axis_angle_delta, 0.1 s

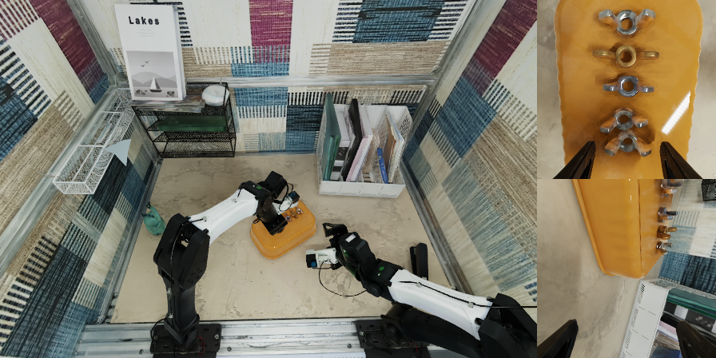R 266 -144 99, 78 28 -55, 52 19 83, 88. L 329 31 95, 15 -25 -96, -85 -53 1, 61. Camera -106 52 891, 62 0 -78, -2 -100 -1

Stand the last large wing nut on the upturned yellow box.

right position: 0.0 0.0 0.0; rotation: 0.67 -0.72 -0.17 0.1; gripper: 8.9
left position: -2.2 5.1 2.9; rotation: -0.04 -0.03 1.00 13.8
